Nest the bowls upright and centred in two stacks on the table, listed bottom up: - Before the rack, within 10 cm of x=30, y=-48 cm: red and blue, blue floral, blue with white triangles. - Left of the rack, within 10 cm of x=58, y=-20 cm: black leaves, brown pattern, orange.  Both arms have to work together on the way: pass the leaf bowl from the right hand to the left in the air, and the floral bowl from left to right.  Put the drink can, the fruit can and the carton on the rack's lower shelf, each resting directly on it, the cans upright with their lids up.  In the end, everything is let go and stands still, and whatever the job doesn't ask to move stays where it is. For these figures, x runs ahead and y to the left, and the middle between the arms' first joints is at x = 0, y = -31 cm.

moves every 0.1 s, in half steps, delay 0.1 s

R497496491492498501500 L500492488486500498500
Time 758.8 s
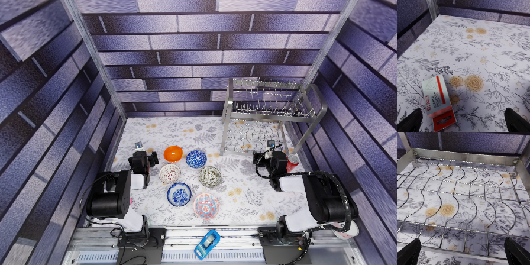C550 R585700382502542591600497500094 L421705379475548584596500528094

R497492483486496500500 L500482476475498494500
R501466472488494502500 L477472482468490487491
R507438467495492503500 L454464496468480483491
R517430456501488504500 L448490494461474479489
R527438446503488505500 L460514481453474476494
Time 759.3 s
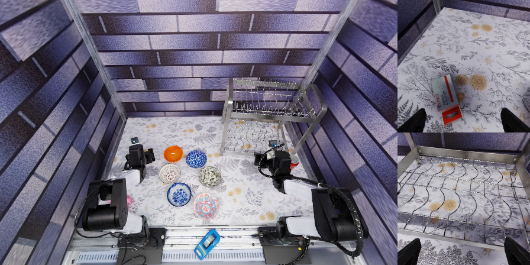C550 R586694377499545589600498502094 L417699379474558577594499533084

R520464453499488504500 L480528474457482481500
R523484447495488503500 L488528472457482481495
R530498442493488503500 L493520470459482481495
R529502448493492503500 L493510479466484484500
R532498451497494504500 L492502487470482485500
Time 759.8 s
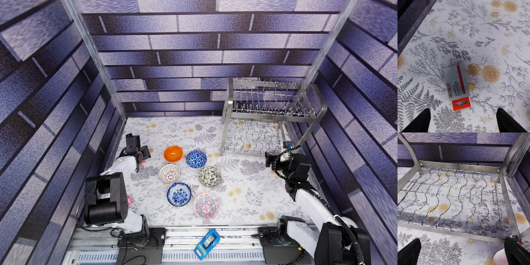C550 R595684368498540592600500502094 L414701377474577558590498543075

R538502454497496504500 L492504489468482485500
R542504454495498503500 L491502492470482485500
R544502453498502502500 L490500496472482485495
R535502457498500502500 L491502494474482486495
R533500461500502500500 L490504496478484488500
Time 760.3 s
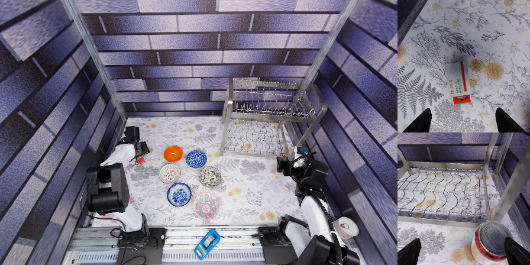C550 R607682360503539592600501496094 L413700378476587543586499551072

R524504467 L491504494481486491500
R515506472498498502500 L491502494483486491500
R510506477498498502500 L490500496485488491500
R505504481498498502500 L492500501487488494500
R505502483500498500500 L492500499489490494500
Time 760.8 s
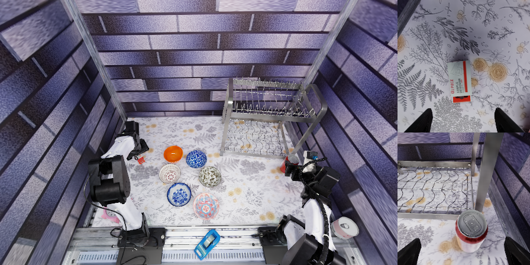C550 R614682354508540592600501491094 L412701380478592533582499557071

R507502485500500500500 L492502497488492496500
R507500485 L492500497490492496500
R504502487 L492500499490492496500
R504502487500500502500 L492500499490492496500
R500500490 L492498499492494497500
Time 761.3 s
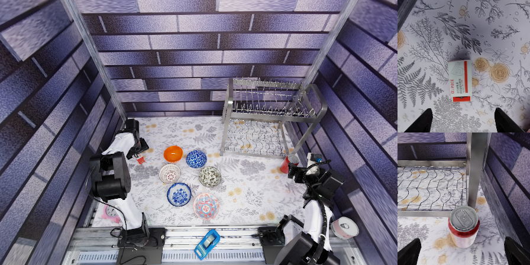C550 R617682352510540591599501489094 L412701380479594527580501559071

R495500493 L492498497494494497500
R492500497 L493498495496494497500
R492500497 L492496497
R492500497 L492496499
R492500497 L494498499
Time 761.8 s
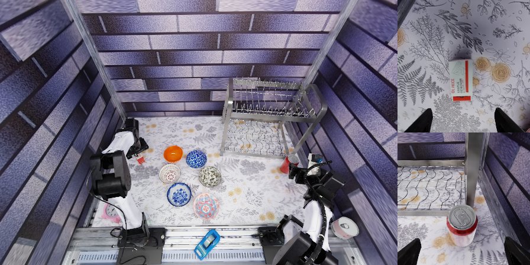C550 R618682351510540591599501488094 L412701380480595525580501561071

R494500497
R496502499
hold
hold
hold
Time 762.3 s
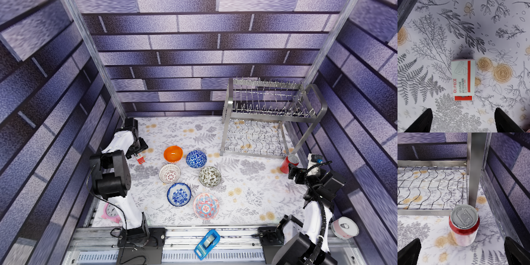C550 R617682351509540591599501489094 L411701380480595524579501562071

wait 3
R510504516505500493500 L494506509502502500500
R519508533512502488500 L491512515504502501500
R521518542512504488500 L489522520
R519524546512504490500 L490526523506502503500
R519516546514506490500 L490532523506504503500
R521506546516506488500 L491536521504504503500
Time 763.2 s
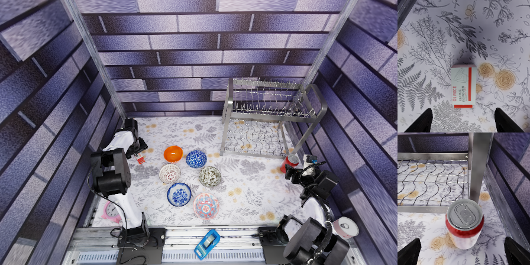C550 R617692356508541591600501491094 L410705382480595525578500563071

R521510546514506490500 L488544514
R519516544511506492500 L489550508
R516518539511506494500 L491548505
R515516535509506495500 L494544501498506502500
R513510531509506495500 L496538499498506500500
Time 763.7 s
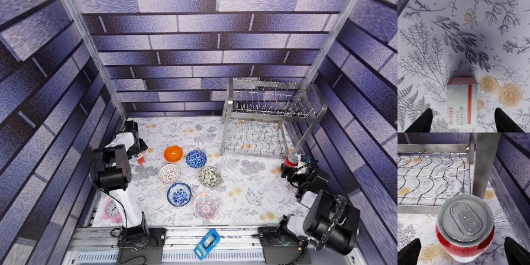C550 R618702362507542590600501491094 L407711385479594526578500563071

R512494524511504496500 L498530498498506500500
R513494520509504495500 L501526496
R511494520509504495500 L501524494
R509502520507504497500 L503526492496504501500
R507504517504504499500 L502528490496504501500
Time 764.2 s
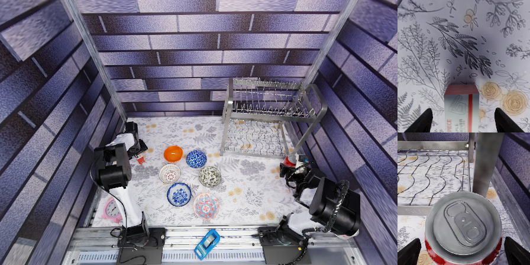C550 R619705364508541591600501491094 L407714386479594527578499563071

R507500517504504499500 L502526490494504501500
R509500518504504499500 L502526490496504501500
R509502520504504499500 L501524492496504501500
R509498518504504499500 L499520492
R509490518507504497500 L500518490
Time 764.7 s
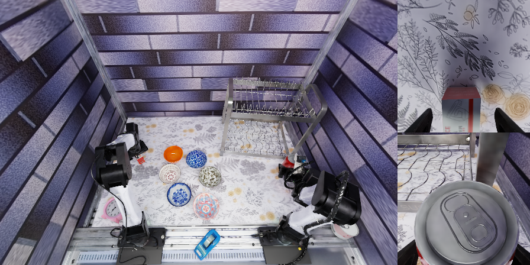C550 R618708365507543590600502491094 L407716387480594526578500563071

R512482516507504495500 L502516490
R512484516507504497500 L502516490
R510486514507504497500 L502516488
R510486514507504497500 L502514490
R508488513505504497500 L501508492
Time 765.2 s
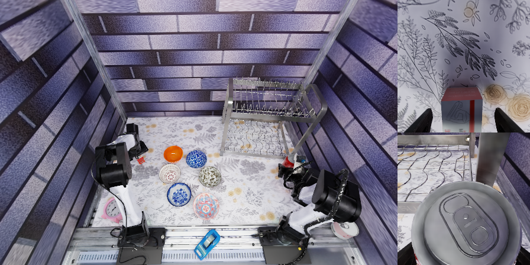C550 R619708365508542591600502491094 L407717386480595525579500562071

R507490509
R505494505
hold
hold
hold
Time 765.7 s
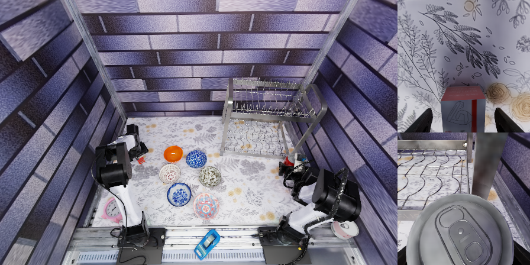C550 R620707367510540591599500489094 L407718385480595525579501561071

hold
R500500500500500502460 L498498500500500500460
R500500500500500502460 L498498500500500500460
R500500500500500502460 L500498500500500500477
R500502498500500500460
R500502498500500500460
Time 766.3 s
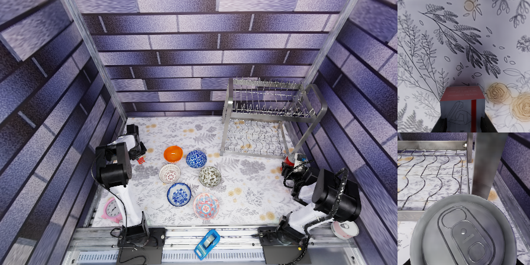C550 R620706367510540591599501489065 L407718385480595525579501561032

R500502498500500500460
hold
R492498487493500505490 L501476492496500499500
R484494475486500510490 L505452483492500497500
R490462474493504505490 L529424483494508497500
R501432480503508496490 L553400488502516498500
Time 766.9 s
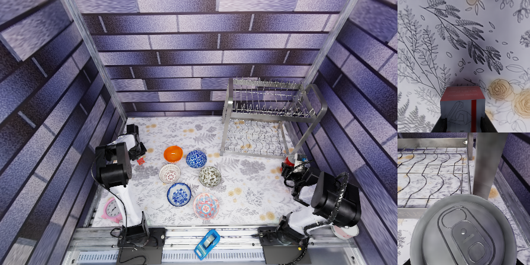C550 R618706365509543590599503489065 L407718383481596521579503561032

R497432479511512494490 L576398492509524497500
R488442476515514494490 L592410493509530497500
R482460473515514496490 L589436490505528497500
R472448485520512499490 L586454484501526496500
R471420503529510499490 L585462477501526494500
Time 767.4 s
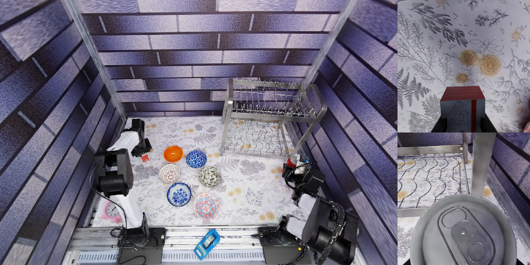C550 R616699359515542589598503482065 L419704381483595525587502550032

R475396516535510496490 L583462475501524494500
R485400520535510496490 L587460474503524494500
R493418519529510497490 L591458476505524495500
R499432518525510498490 L585464477503522496500
R503436517523508496490 L585468475503520496500
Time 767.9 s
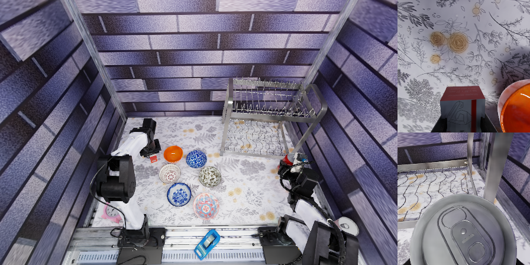C550 R609692360517535592598506479065 L437699377488596527594502533032

R508432515525506494490 L587470474503518496500
R510430516526504492490 L579470474505514497500
R508430515524502492490 L581470473505512497500
R506430515524500490490 L580472471507510497500
R506430515524500490490 L574474472506508499500
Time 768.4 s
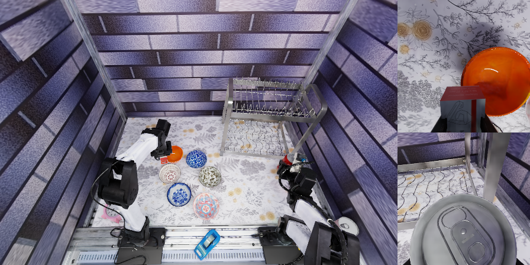C550 R609692360519535592597507477065 L453696373493596529598502520032

R505432517524500492490 L578476472506508499500
R506444515519500493490 L578476472506508499500
R504460511515500494490 L573476475506506499500
R501478504509500495490 L577474476506506499500
R500492502 L579472478508504499500
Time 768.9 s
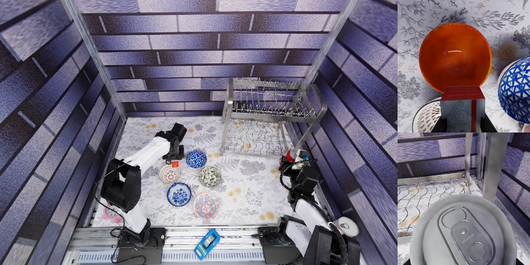C550 R610684362520526594597506477065 L468696368494595529599503510032

L576472482508504499500
L580474485509504497500
R500506498 L580480485506504499500
R500506498 L576486484506502501500
R500506498 L580490481504504501500
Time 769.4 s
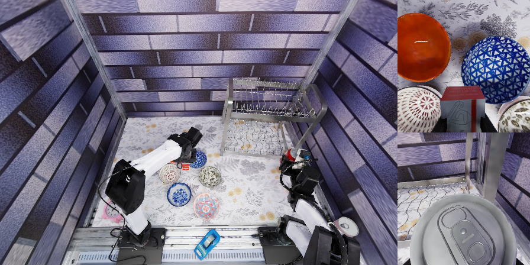C550 R610683363521524595597506477065 L484693363497594533600503502032

R500506498 L581490479504504501500
R500506498 L576490482504502501500
R500506498 L580490483506502501500
R500506498 L580492481506504501500
R500506498 L576492482506504501500
